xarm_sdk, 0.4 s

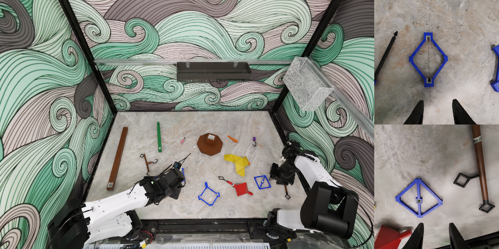R 197 -361 66, 1 5 -100, -52 -85 -5, 33. L 176 126 68, 45 -23 -86, -39 -92 4, 39. Camera -135 75 876, 65 -1 -76, -1 -100 1
right.set_servo_cartesian([197.5, -360.7, 66.5, -177.2, 0.7, -31.3])
right.set_gripper_position(301)
left.set_servo_cartesian([176.1, 126.3, 68.5, 177.1, -30.4, -21.7])
left.set_gripper_position(358)

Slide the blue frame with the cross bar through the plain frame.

right.set_servo_cartesian([193.4, -363.9, 66.2, -179.7, 1.4, -35.0])
left.set_servo_cartesian([174.0, 139.2, 62.6, 181.6, -29.0, -21.9])
left.set_gripper_position(362)
